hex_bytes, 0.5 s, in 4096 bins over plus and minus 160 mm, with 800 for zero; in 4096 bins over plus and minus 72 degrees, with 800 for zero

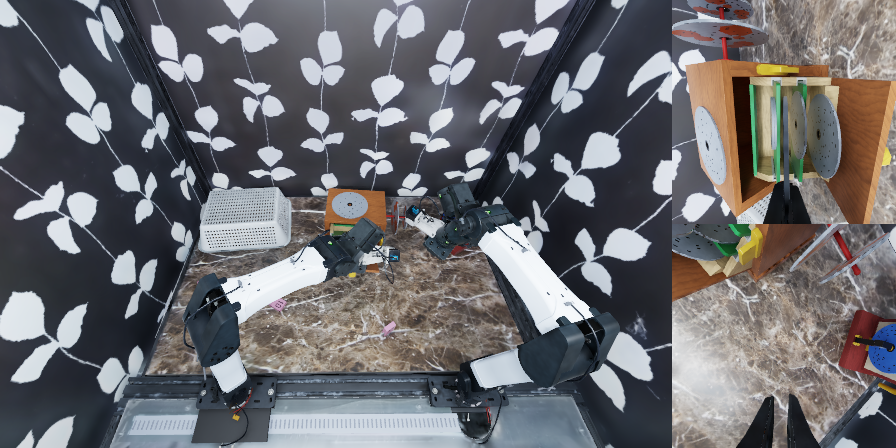R 272 621 447, -11 91 41, 66 -24 71, 12. L 71 641 448, 23 70 68, -2 70 -72, 3. Camera 856, 1 77 64, 100 -1 0

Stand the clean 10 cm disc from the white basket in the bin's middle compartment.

800800800800800800E197FE8037FC7FE801806FFF
